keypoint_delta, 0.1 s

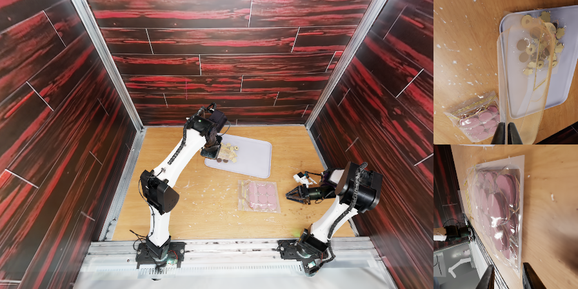R 355 836 344, -88 47 8, 47 88 -5, 24. L -9 654 472, 14 96 25, 32 -29 90, 2. Camera 885, 0 78 62, 100 0 0

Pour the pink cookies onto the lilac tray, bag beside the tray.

R500500500498496500502504499 L491498499513481534518484544
